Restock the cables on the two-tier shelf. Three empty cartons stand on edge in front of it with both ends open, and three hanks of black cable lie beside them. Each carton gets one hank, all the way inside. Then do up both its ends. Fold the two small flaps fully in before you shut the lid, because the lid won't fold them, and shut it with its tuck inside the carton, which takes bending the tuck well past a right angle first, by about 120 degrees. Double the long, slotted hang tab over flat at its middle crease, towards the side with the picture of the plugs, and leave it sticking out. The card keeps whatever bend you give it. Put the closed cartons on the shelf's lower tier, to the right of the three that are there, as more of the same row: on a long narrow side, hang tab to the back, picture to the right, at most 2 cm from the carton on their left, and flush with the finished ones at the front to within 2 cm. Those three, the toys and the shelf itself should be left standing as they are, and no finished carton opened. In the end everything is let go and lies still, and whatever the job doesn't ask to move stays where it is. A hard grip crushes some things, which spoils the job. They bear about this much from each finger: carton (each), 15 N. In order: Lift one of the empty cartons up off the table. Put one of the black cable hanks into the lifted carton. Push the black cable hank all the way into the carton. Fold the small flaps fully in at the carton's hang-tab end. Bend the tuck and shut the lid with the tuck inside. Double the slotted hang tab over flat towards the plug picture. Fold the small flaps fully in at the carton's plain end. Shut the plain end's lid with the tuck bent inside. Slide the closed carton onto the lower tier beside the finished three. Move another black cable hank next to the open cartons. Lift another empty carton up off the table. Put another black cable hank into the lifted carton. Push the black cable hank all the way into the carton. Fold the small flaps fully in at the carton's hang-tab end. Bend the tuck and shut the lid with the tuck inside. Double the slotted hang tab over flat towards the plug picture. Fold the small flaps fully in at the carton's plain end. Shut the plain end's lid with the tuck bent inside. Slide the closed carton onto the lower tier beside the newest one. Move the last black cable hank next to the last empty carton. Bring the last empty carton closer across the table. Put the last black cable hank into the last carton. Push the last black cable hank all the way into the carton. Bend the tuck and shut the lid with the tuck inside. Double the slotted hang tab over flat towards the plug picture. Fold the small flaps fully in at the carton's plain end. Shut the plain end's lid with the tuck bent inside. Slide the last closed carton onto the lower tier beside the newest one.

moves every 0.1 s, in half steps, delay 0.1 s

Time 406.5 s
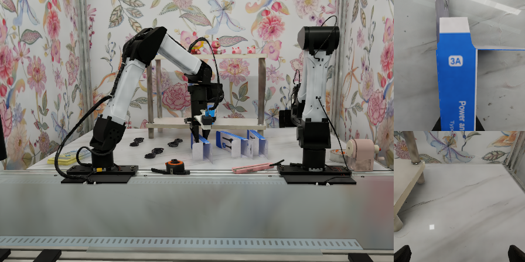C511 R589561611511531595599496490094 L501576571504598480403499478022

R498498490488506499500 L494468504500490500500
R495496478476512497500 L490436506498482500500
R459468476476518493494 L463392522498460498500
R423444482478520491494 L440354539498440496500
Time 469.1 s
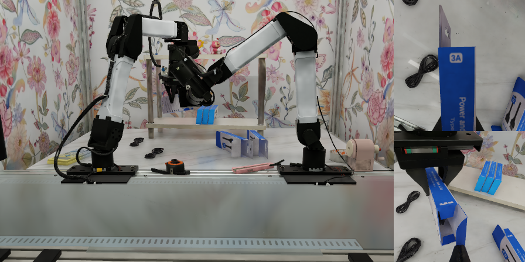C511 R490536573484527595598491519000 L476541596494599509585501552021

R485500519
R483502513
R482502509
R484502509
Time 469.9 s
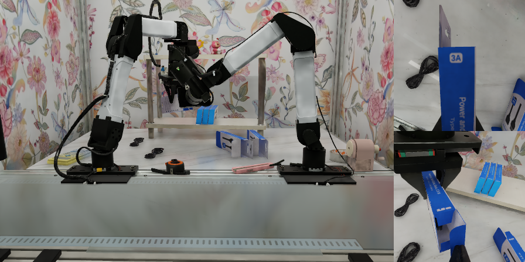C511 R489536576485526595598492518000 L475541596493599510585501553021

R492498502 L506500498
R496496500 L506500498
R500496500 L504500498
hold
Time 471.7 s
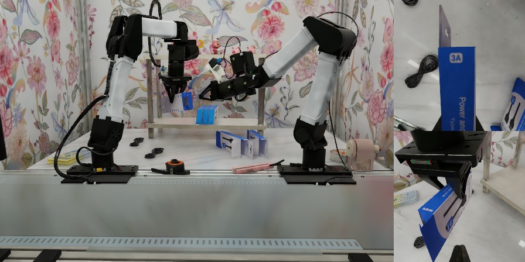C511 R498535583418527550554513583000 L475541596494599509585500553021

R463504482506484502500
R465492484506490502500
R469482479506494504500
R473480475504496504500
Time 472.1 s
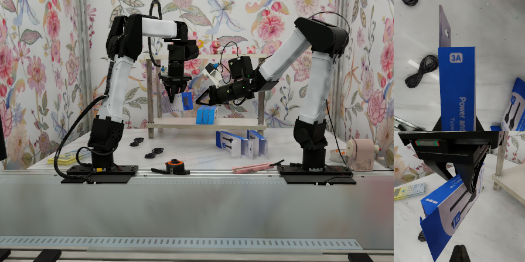C511 R494537581415528544549512586000 L475541596494599509585500553021

R477486473504496504500
R481486477
R483486483
R483488487
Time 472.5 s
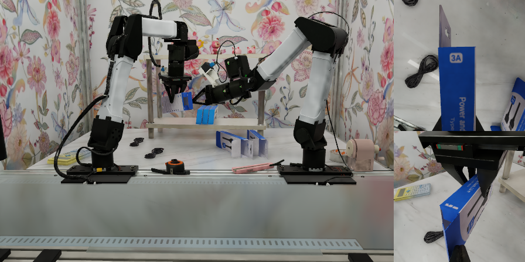C511 R491537578414528543548511587000 L475541596494599509585500553021

R488488491
R488486493500498506500
R490486492500496506500
R490488490500496506500
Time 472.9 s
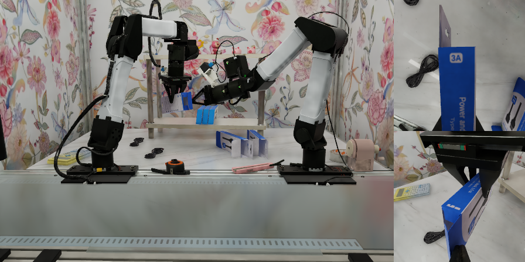C511 R490537577415528544549510587000 L475541596493599509585501553021

R490488490500496506500
R490488492500496506500
R490488492500496506500
R492488492
R494490492
R494490494
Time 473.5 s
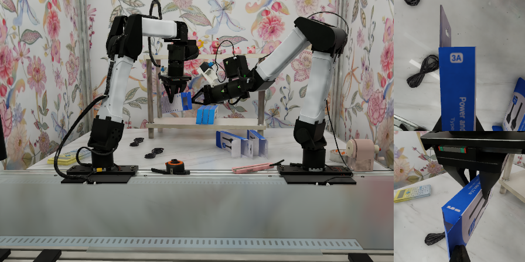C511 R490536577415527544548511587000 L475541596493599509585501552021

R496494494
R498496496
R498498496
hold
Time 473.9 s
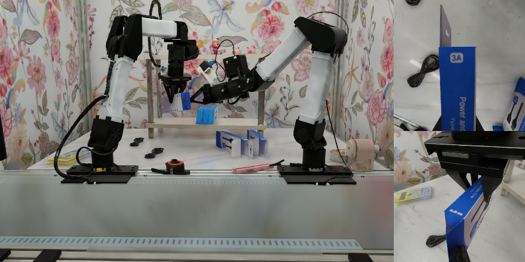C511 R489535577414526544547511587000 L475541596493599509585502552021

hold
hold
hold
hold
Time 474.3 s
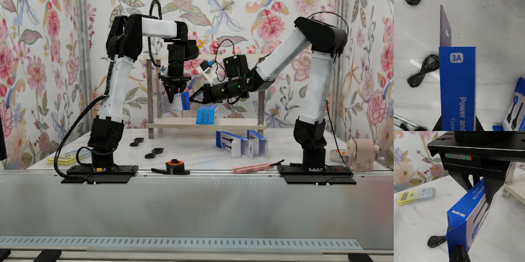C511 R489535576413525543547511588000 L475541596493599509585502552021

hold
R494496498502500502500
R486492497506498506500
R478496503506498506500
R474504511
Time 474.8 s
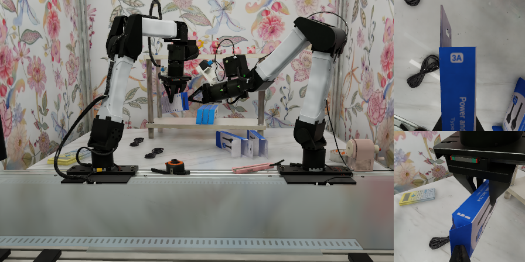C511 R487534575412523542545511589000 L475541596493599509585501552021

R477508523502502500500
R481508527
R491510528 L500502496
R499512526500504496500 L502502492
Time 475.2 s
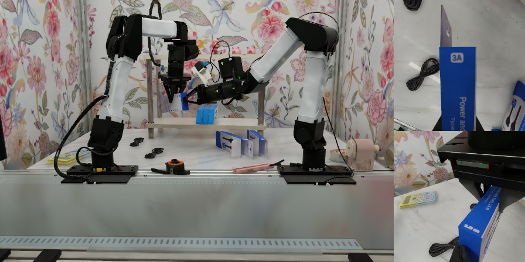C511 R484535577412522541544511589000 L474541597492599511585501553021

R529512511500512494500 L507502488494502498500
R554512496500518490500 L509502488494502496500
R562516501499546482516 L512502489494502496500
R565522513499570474516 L504502494
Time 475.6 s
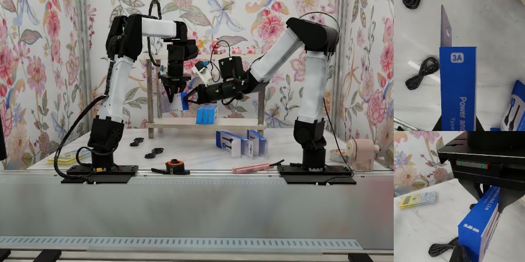C511 R486533576413522545548509587004 L476541596495599509585499552021

R551534516497584468530 L492502500
R555544521494592462518 L486502503500498506500
R549528524496592466516 L486504503500498506500
R543518522499590468507 L486504503500498506500
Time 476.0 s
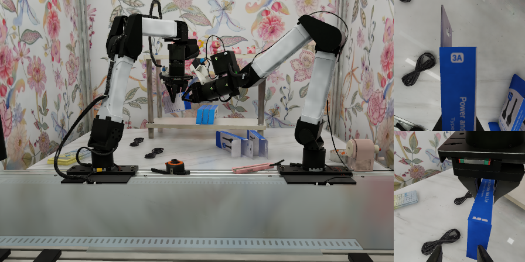C511 R485532573433530568571504570036 L477540596496600509585499552021

R533522519495570476500 L488504503500500506500
R525522513493550484500 L490504500
R535526516495534488500 L494504500
R535524516498526490500 L496504500
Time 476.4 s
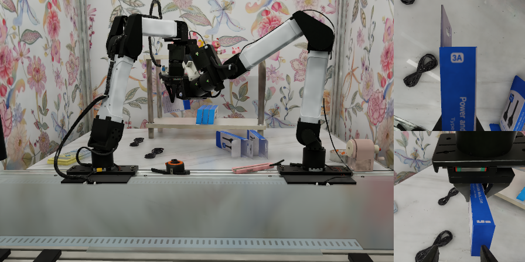C511 R483531572450534579585502553040 L476540596495599510585500552021

R533524517499520488500 L498504500
R529522515499516488500
R525520513501514488500
R525518513501512488500
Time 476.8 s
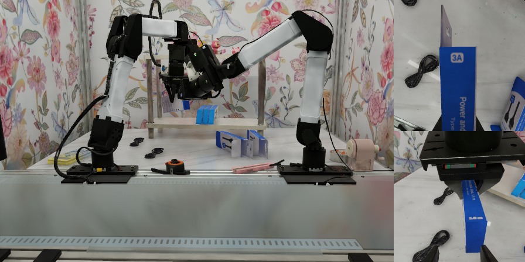C511 R484532573453535581587502549040 L476540596494599510585500552021

R521516511502510490500
R514512507502506492500
R510508506
R506504504
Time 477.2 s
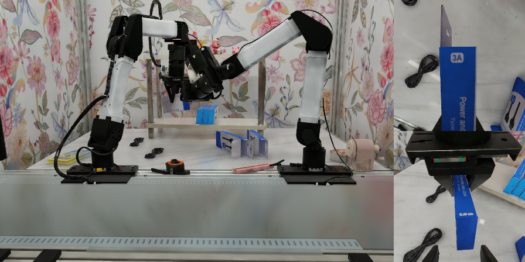C511 R486534574458536583589498546040 L476541596494599509585501552021

R504504502
R502504500
hold
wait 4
R512510501500504494500 L514500489500504500500
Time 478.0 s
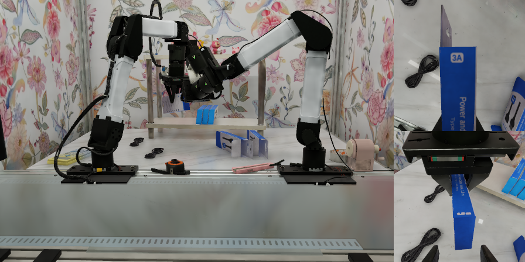C511 R487534574458536583589498546040 L476541596494599509585501552021

R524516505501508486500 L527500481500510500500
R524514505501508486500 L539500472500514500500
R522514505501508486500 L546500464500518500500
R518510503500506490500 L539500468500516500500
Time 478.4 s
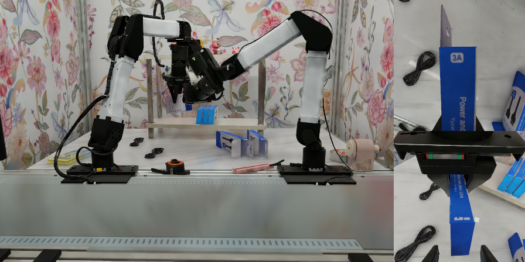C511 R488535574461537584590494544040 L479541594494599510588501548021

R514508501500506492500 L529500475500510500500
R510504502500504494491 L515498487
R506502502502502496491 L510498492
R504500502502502498485 L504498496
